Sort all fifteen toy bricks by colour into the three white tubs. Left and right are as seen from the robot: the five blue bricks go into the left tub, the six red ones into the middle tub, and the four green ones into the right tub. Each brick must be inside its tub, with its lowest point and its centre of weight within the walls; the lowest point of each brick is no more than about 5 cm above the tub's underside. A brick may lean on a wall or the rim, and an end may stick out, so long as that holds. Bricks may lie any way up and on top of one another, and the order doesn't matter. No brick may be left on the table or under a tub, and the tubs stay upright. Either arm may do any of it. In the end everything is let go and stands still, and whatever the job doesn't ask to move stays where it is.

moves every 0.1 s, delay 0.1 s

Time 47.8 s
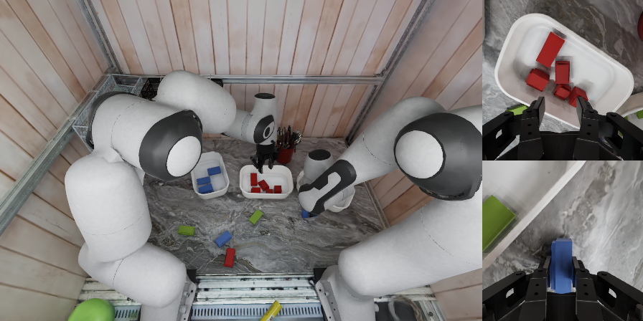C551 R576713350513598486512485402023e586554301 L527677386509598483587501550040e457560312

R499491500 L487433494
R499482500 L485434493
R490460505 L478437491
R481447508500501501490 L473439490
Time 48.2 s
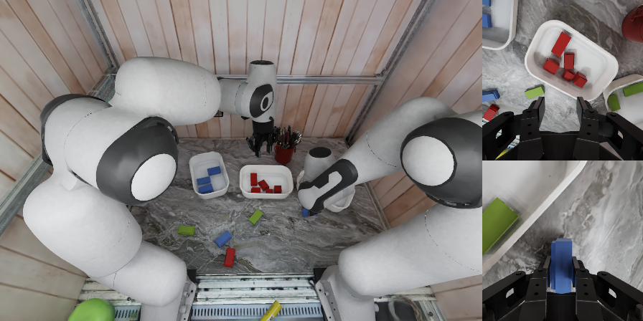C551 R575706352513598487512485402022e587553295 L521648384509598483587501550040e451554298

R460451516501501501490 L461448486
R448465522 L452456483
R439486527501501500490 L442478479
R438493529501502500490 L437493477
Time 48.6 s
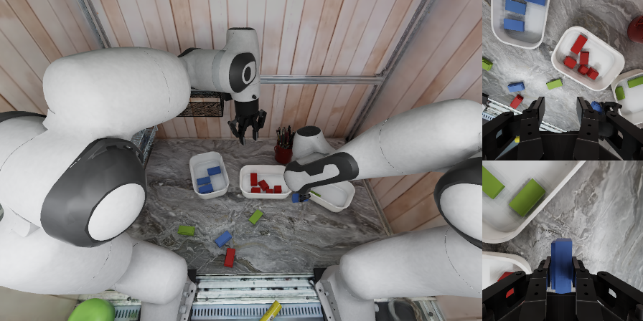C551 R556691361512599489511487401022e586552287 L501629378509598483587501550040e444551282

R439497529502502500490 L435503476
R438498529502502500490 L436502477
R438498530503502500490 L435500477
R439499530502502500490 L435501477
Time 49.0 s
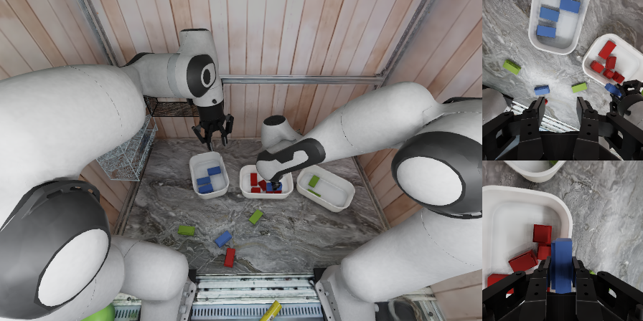C551 R530691373511599492508492401022e577556302 L474630369509598483587501550040e438552265

R439498530502502500490 L435502477
R439497531502502500490 L435501477
R439498531503501499490 L436501477
R439498530503501499490 L436501477
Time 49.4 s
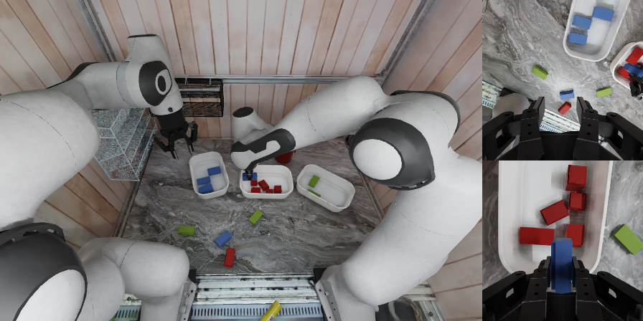C551 R505691386510599496505495400022e567564317 L447630360509598483587501550040e435555252

R438498530 L448501481
R439497531502501500490 L459501485
R441499530 L477501492
R441502528502501499490 L486501495
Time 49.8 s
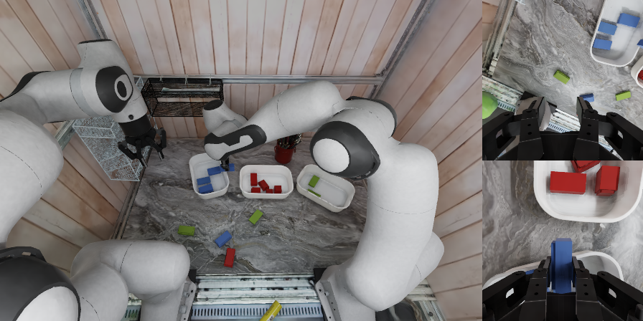C551 R479692399510600499504499400022e555577328 L429630354509598483587500550040e435557246

R461516518 L495501497
R481529510 L498501498
R498529502
R498520502
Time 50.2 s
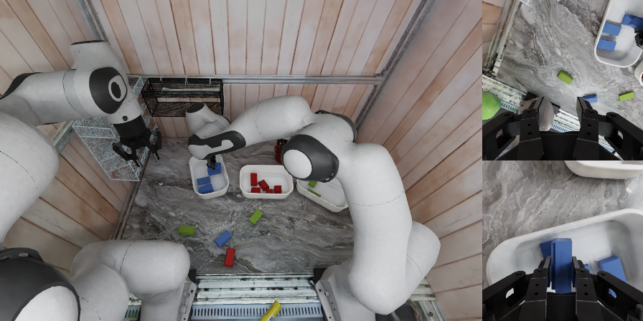C551 R469703404511599500503499400022e547590334 L427630353509598483587501550040e435558246

R497507499
R498503499
R498501499500500500514
R498499500500500500510
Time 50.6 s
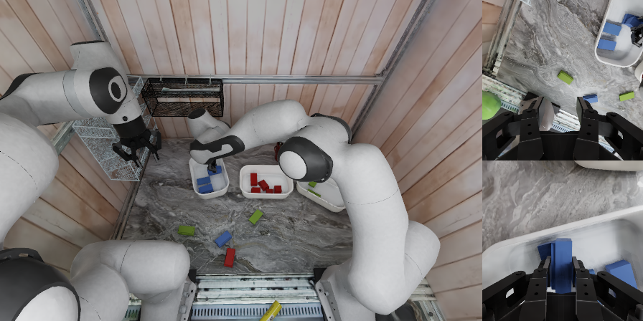C551 R469706404511599500503499400022e546592336 L427630353509598483587500550040e435558245

R498498499500500500510
R498497499
R499497498
R499497498
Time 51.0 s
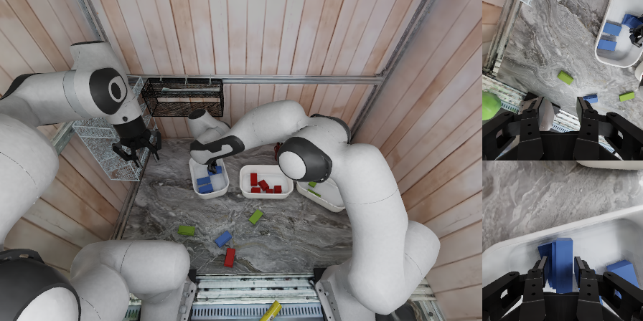C551 R469707404511599500503499400032e546593336 L427630353509598483587501550040e435558245

R499497499
R499497499
R500498499
hold
hold
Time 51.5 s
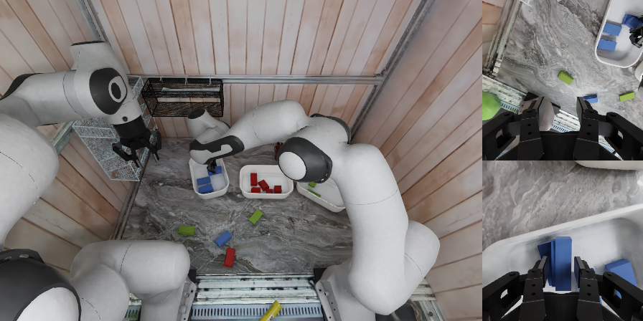C551 R469706404511599500503499400032e546591335 L427630353509598483587501550040e435558245

hold
R500491500
R500483500
R496473488500500502500
R493470475500501504500
R487479454501502507516
